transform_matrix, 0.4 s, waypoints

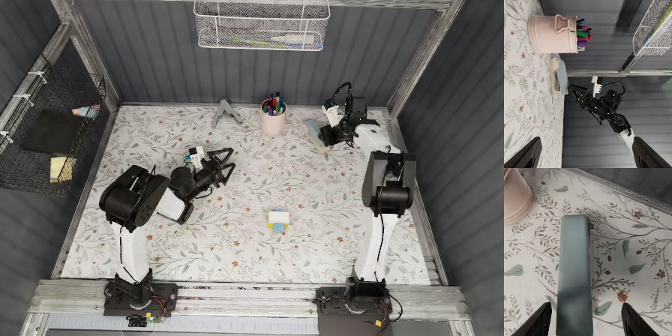R 553 -280 80, 57 22 -79, 41 -91 4, 65. L 397 66 133, 69 -73 4, -2 3 100, 82. Camera -155 -9 940, 54 1 -84, 2 -100 1
right matrix: 0.712 0.406 0.573 0.553 0.343 -0.913 0.220 -0.280 0.612 0.040 -0.790 0.080; gripper: 0.065
left matrix: 0.727 -0.021 0.686 0.397 0.687 0.034 -0.726 0.066 -0.009 0.999 0.039 0.133; gripper: 0.082

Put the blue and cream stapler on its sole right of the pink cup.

right matrix: 0.694 0.414 0.589 0.545 0.343 -0.910 0.235 -0.279 0.633 0.039 -0.773 0.115
left matrix: 0.726 -0.019 0.687 0.397 0.687 0.034 -0.726 0.066 -0.009 0.999 0.038 0.133
